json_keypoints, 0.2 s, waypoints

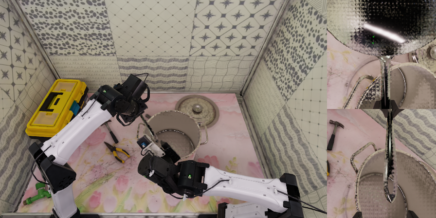R 204 -39 268, 85 23 -48, 46 -77 44, 47. L 367 47 278, 53 -13 -84, 43 -81 40, 10. Camera -117 -55 884, 63 -1 -77, 0 -100 1
{"right": {"points": [102.5, -66.6, 325.0, 188.6, -12.8, 252.9, 219.5, -64.4, 282.3]}, "left": {"points": [303.8, 63.1, 378.9, 373.6, 34.9, 284.3, 360.6, 59.0, 272.2]}}

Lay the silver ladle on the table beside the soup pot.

{"right": {"points": [102.5, -64.6, 330.3, 192.2, -8.4, 264.7, 221.4, -60.6, 293.5]}, "left": {"points": [303.8, 63.1, 378.9, 371.5, 38.9, 282.3, 362.8, 55.0, 274.2]}}
